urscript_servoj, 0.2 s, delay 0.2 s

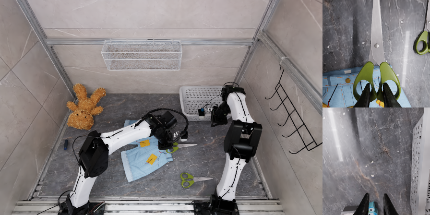R joints -10 120 110 -81 -11 -96, 399 -346 133, 1 20 -98, 100 -9 -1, 23. L joints -51 123 105 -54 13 34, 280 -102 103, 3 -37 -93, -100 -5 -1, 19. Camera -120 -49 883, 65 -1 -76, -1 -100 1
servoj([-0.1803, 2.0963, 1.9175, -1.4169, -0.1918, -1.6770]) # right
rq_move(192) # right
servoj([-0.8828, 2.1427, 1.8286, -0.9348, 0.2260, 0.6008]) # left
rq_move(202) # left

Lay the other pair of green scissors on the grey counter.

rq_move(194) # right
servoj([-0.9440, 2.4465, 2.1930, -1.0061, 0.1692, 0.5216]) # left
rq_move(255) # left
